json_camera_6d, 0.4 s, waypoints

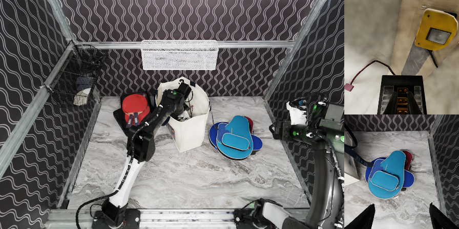R 423 53 685, 1 -6 100, 100 2 -1, 77. L 43 4 991, 13 31 94, -79 61 -9, 15. Camera 892, 0 -63 -77
{"right": {"position": [0.423, 0.053, 0.685], "rotation": [0.019, -0.998, -0.065, 1.000, 0.020, -0.008], "gripper": 0.077}, "left": {"position": [0.043, 0.004, 0.991], "rotation": [0.600, 0.732, -0.323, -0.790, 0.606, -0.094], "gripper": 0.015}}

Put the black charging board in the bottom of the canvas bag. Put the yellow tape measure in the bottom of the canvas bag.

{"right": {"position": [0.418, 0.055, 0.680], "rotation": [-0.007, -0.997, -0.083, 1.000, -0.007, 0.002], "gripper": 0.078}, "left": {"position": [0.039, 0.040, 1.016], "rotation": [0.590, 0.704, -0.396, -0.802, 0.570, -0.182], "gripper": 0.000}}
